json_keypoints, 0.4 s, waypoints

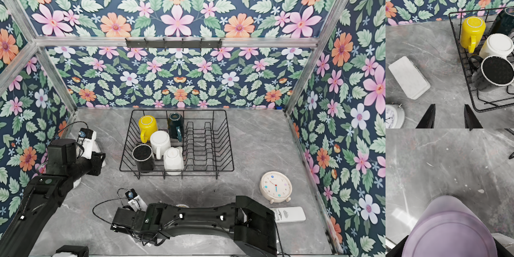R 138 92 97, 42 22 -88, 58 -81 7, 82. L 320 269 216, 78 -14 -61, -18 -98 0, 35. Camera -115 -57 900, 63 -1 -78, -1 -100 1
{"right": {"points": [87.3, 65.4, 202.8, 108.7, 133.5, 93.6, 167.7, 50.3, 101.2]}, "left": {"points": [227.1, 286.2, 289.7, 315.5, 242.2, 216.3, 325.3, 295.9, 216.2]}}

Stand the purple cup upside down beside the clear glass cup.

{"right": {"points": [76.2, 53.3, 252.2, 96.5, 116.1, 139.5, 155.7, 32.2, 150.7]}, "left": {"points": [227.1, 286.2, 289.7, 315.5, 242.2, 216.3, 325.3, 295.8, 216.2]}}
